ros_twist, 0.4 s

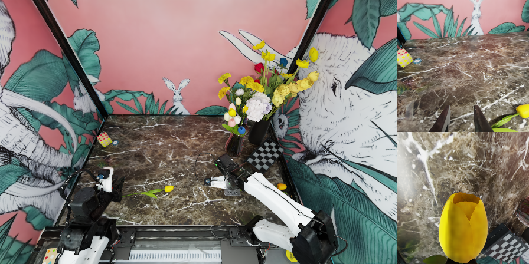R 192 -211 118, 27 -5 -96, 96 -6 27, 4. L 195 273 180, 92 -17 -35, -18 -98 0, 28. Camera -118 -53 882, 63 -2 -77, 0 -100 2

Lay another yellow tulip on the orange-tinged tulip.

right_twist: {linear: {x: -0.005, y: 0.000, z: -0.111}, angular: {x: -0.08, y: 0.04, z: 0.02}}
right_gripper: {position: 0.000}
left_twist: {linear: {x: 0.000, y: 0.000, z: 0.000}, angular: {x: 0.00, y: 0.00, z: 0.00}}
left_gripper: {position: 0.028}
